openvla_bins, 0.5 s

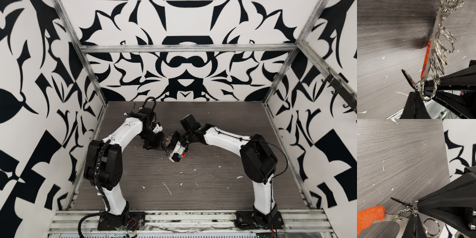R -51 146 880, -76 44 47, -63 -67 -39, 1. L -82 150 875, 49 62 62, 87 -31 -38, 2. Camera 899, 1 -63 -78

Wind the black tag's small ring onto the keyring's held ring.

128 128 127 128 128 128 1 128 128 128 128 128 128 0
